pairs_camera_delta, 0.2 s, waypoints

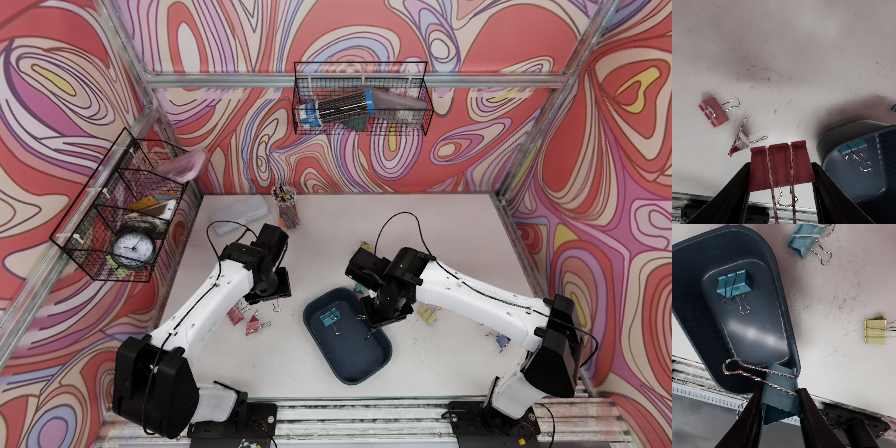R 103 224 759, -7 58 81, 94 -23 24, 30. L -163 177 822, 0 44 90, 98 -20 10, 50. Camera 884, 0 -64 -77

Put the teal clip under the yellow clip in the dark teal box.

R: position x=-13 y=+37 z=-11 rotation rx=-0.1 ry=+2.4 rz=+0.9 grip=-16 | L: position x=-29 y=+17 z=-10 rotation rx=+0.5 ry=+3.9 rz=+2.6 grip=-17
